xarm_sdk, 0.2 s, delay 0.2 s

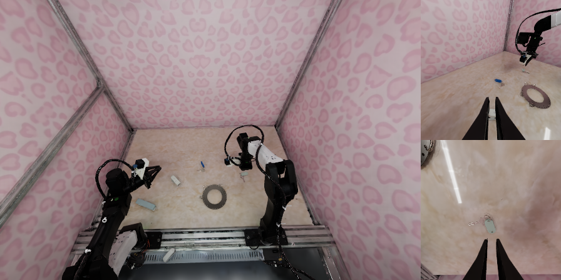R 344 -240 72, -1 0 -100, 100 -3 -1, 14. L 277 216 214, 69 -70 -19, -71 -71 2, 11. Camera -101 -45 888, 63 0 -77, -2 -100 -1
right.set_servo_cartesian([344.2, -239.5, 72.0, -179.5, 0.1, 88.3])
right.set_gripper_position(131)
left.set_servo_cartesian([277.2, 215.6, 214.4, 174.0, -78.9, -39.2])
left.set_gripper_position(103)

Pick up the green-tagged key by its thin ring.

right.set_servo_cartesian([340.2, -236.2, 47.2, -179.2, 0.3, 94.2])
left.set_servo_cartesian([277.2, 215.6, 214.5, 173.6, -79.0, -38.8])
